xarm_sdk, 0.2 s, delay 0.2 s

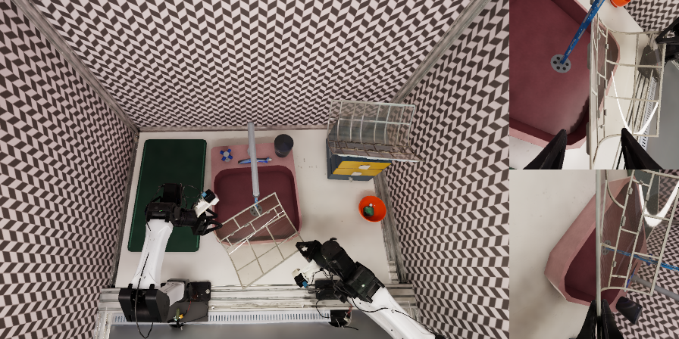R 154 -130 181, 42 60 -68, 41 54 73, 2. L 244 165 203, -1 -78 -62, -74 -41 53, 51. Camera 89 27 1150, 35 0 -94, -1 -100 0
right.set_servo_cartesian([153.9, -129.8, 180.7, 132.9, -1.0, 144.1])
right.set_gripper_position(17)
left.set_servo_cartesian([244.1, 164.9, 203.3, 139.9, -35.4, -35.0])
left.set_gripper_position(464)

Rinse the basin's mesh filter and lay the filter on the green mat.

right.set_servo_cartesian([152.0, -125.0, 182.6, 133.8, -3.2, 140.3])
right.set_gripper_position(0)
left.set_servo_cartesian([205.0, 162.3, 221.7, 163.9, -41.7, -53.1])
left.set_gripper_position(469)
